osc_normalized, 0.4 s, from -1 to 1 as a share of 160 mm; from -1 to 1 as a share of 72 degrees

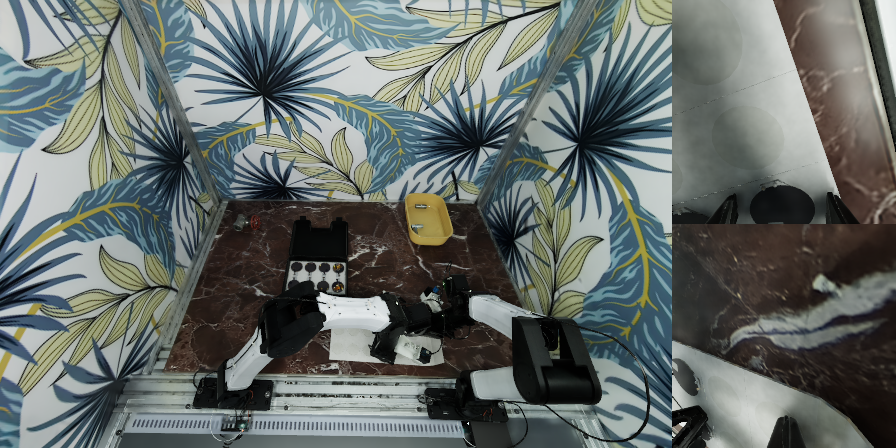R 185 -210 14, 2 51 -86, -2 -86 -51, 0. L 125 -107 15, -3 -9 -100, -93 38 0, 49. Camera -145 32 870, 66 2 -75, 4 -100 1

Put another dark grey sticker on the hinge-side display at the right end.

[0.000, 0.000, 0.000, 0.000, 0.000, 0.000, 1.00, 0.000, 0.009, 0.002, 0.002, 0.004, 0.002, 0.06]
